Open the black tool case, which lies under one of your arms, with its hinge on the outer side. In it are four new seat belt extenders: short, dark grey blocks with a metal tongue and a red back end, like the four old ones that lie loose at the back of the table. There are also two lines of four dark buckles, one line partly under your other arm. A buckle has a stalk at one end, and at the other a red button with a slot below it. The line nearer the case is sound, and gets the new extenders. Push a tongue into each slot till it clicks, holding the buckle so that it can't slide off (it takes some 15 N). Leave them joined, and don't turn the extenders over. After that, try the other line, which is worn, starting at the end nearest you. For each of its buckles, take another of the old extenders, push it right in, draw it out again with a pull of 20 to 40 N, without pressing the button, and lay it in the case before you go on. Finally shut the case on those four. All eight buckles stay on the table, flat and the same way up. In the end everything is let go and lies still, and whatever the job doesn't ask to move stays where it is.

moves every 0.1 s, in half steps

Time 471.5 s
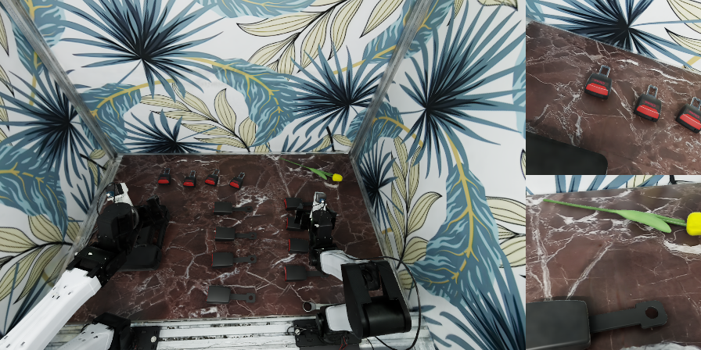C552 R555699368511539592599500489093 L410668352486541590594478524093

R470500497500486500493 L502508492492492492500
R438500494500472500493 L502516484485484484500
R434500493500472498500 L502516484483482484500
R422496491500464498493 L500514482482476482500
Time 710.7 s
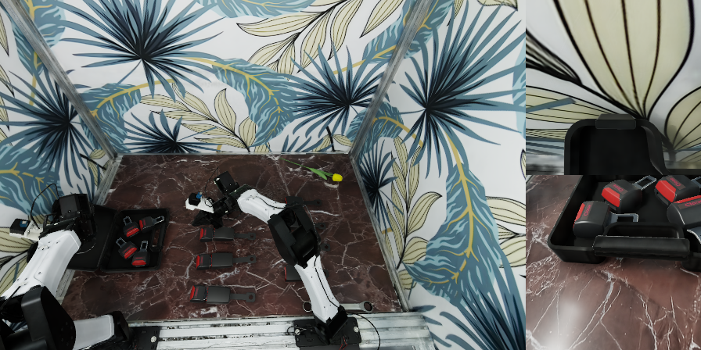C552 R444700349417547470475516595000 L343681320413549495494499600092

R427484541532502524500
R433482544532504524500
R437480545534504524500
R439482544531504525500
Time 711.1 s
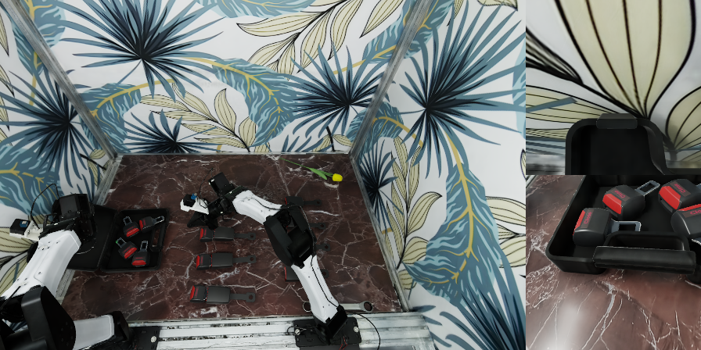C552 R441701348417547469474517595000 L343681319413549495494500600092

R437482543533504526500
R437482541533504526500
R443480543533504526500
R449478546533504526500
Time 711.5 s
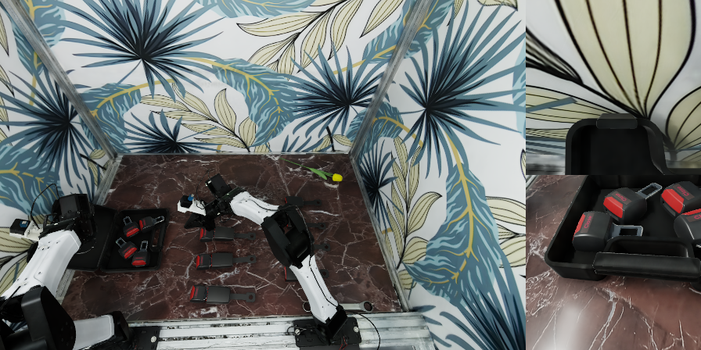C552 R438701347417546469474517595000 L343681319413549495494500600092

R452478549533504526500
R454480549533504526500
R455480547534504524500
R457480548534504524500
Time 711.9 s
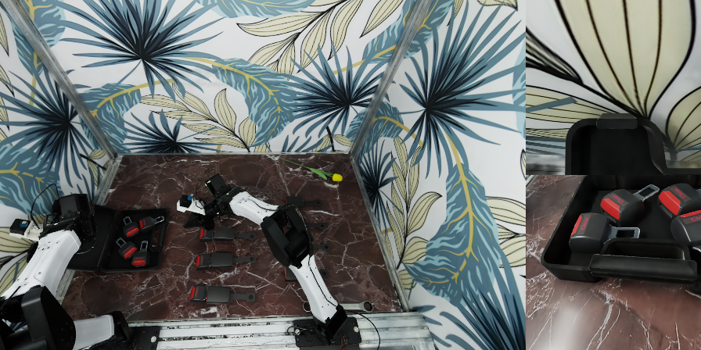C552 R438702348417547470474516595000 L343681319413549495494500600092

R459478544532502524500
R463472539529502525500
R466466533527502525500
R471462530526500522500
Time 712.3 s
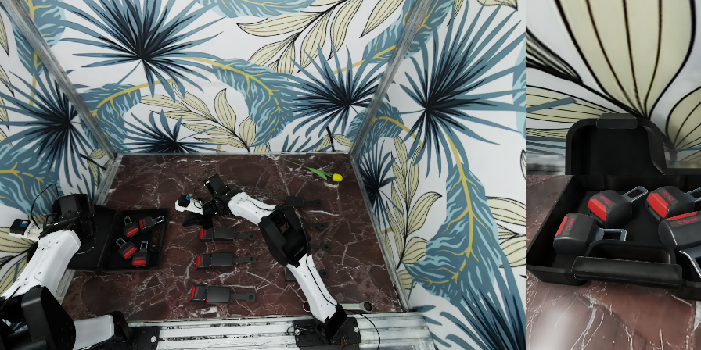C552 R435703350415546472475511596000 L343681319413549495494500600092

R476466525524500520500
R481470522521500517500
R486478517517500516500
R489482512513500513500
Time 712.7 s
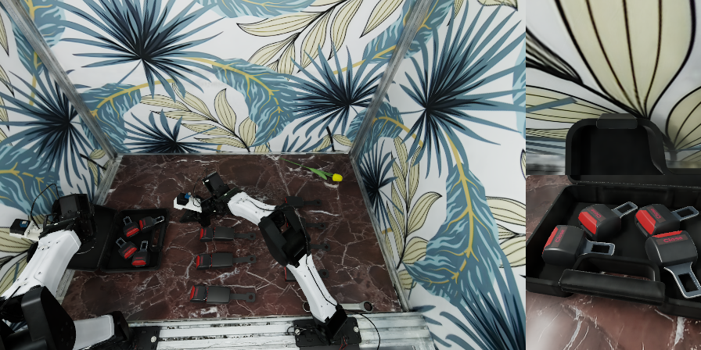C552 R433700352413543476475504597000 L343681319413549495494500600092

R492488508510500508500
R497494503505500505500
hold
R503504497
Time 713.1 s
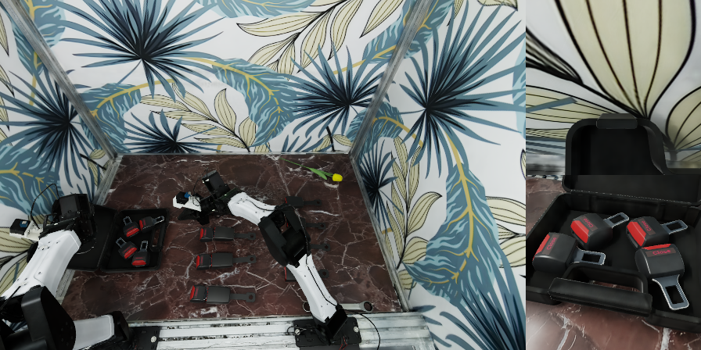C552 R432699354412541477475499597000 L343681319413549495494500600092

R505502497
R503498497
R502496498
R502496498
R500496498
R500494498
R500494500
R500494500
R475506492 L480510500
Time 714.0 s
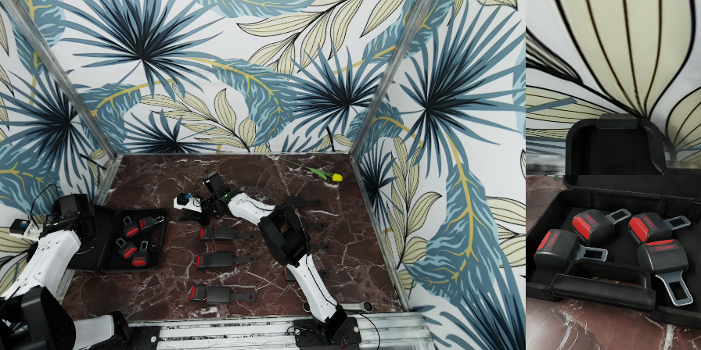C552 R432700353412541477475500597000 L343681319413549495494500600092

R448518486 L459516499500500498500
R444520485 L459518501
R429532488 L453522508501504496500
R426546492 L451528516499508494500
